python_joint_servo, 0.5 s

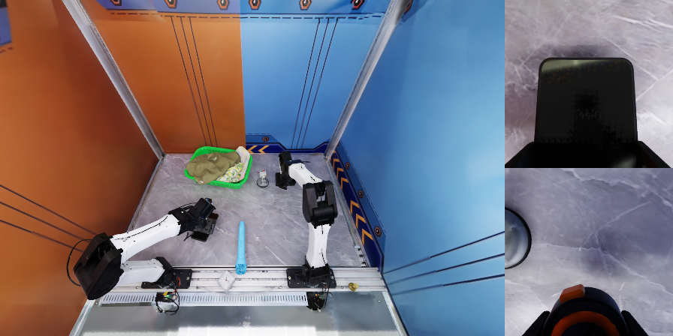R joints 10 118 90 -46 1 7, 454 -231 71, 30 2 -95, 5 -100 -1, 56. L joints -38 73 40 -38 -11 -23, 221 169 62, 36 -4 -93, -24 -97 -5, 76. Camera -128 -64 892, 65 0 -76, 0 -100 -1
right.servo_j([0.178, 2.056, 1.579, -0.798, 0.013, 0.130])
right.gripper.move(0.056)
left.servo_j([-0.659, 1.283, 0.695, -0.669, -0.195, -0.393])
left.gripper.move(0.076)

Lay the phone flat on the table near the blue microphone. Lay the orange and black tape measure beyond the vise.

right.servo_j([0.167, 2.198, 1.623, -0.677, 0.040, 0.155])
right.gripper.move(0.037)
left.servo_j([-0.934, 1.555, 0.711, -0.348, -0.477, -0.851])
left.gripper.move(0.057)
